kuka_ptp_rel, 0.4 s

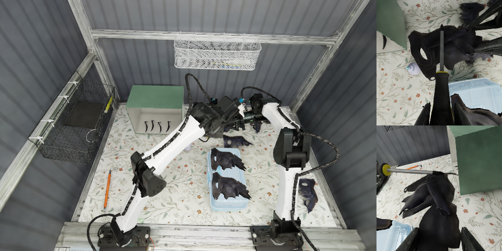R joints 2 131 116 -68 -71 -71, 453 -127 190, -1 95 -31, 97 -6 -22, 46. L joints -51 126 143 -83 -21 -37, 352 -38 261, 52 -8 -85, -17 -99 -1, 24. Camera -114 58 877, 62 -1 -78, -1 -100 1

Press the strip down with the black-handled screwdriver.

R: GRIP(35.3)
L: PTP_REL {A1 0.03, A2 -0.03, A3 0.06, A4 -0.06, A5 -0.03, A6 0.02}
L: GRIP(13.3)
